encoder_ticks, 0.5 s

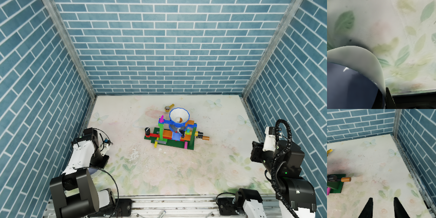R joints -8 28 54 -57 3 2, 186 -341 291, 83 -17 -52, -20 -98 0, 30. L joints 18 75 45 -62 -5 32, 174 376 76, -5 7 -100, -25 -97 -6, 5. Camera -126 62 903, 64 -1 -77, -1 -100 1
1957,2370,2664,1397,2086,2066,30,2253,2902,2562,1346,1992,2413,5

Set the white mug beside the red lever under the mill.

1957,2370,2663,1397,2086,2066,30,2252,2886,2621,1269,1999,2415,0
